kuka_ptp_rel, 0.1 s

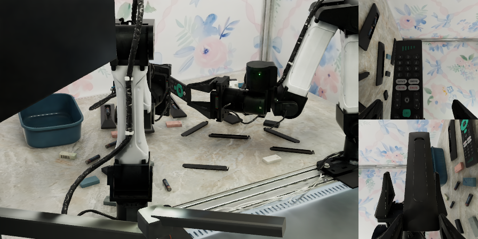R joints 62 96 25 69 24 90, 256 24 157, 79 61 -4, -2 -4 -100, 43. L joints -27 93 24 68 22 -89, 331 57 170, 64 -77 -2, 1 -1 100, 83. Camera -829 658 639, 80 -44 -40, -48 -88 1

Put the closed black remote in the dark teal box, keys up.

R: PTP_REL {A1 0.08, A2 0.15, A3 0.01, A4 0.25, A5 0.22, A6 0.03}
R: GRIP(32.6)
L: PTP_REL {A1 -0.24, A2 0.54, A3 0.56, A4 0.02, A5 -0.22, A6 0.00}
L: GRIP(83.4)
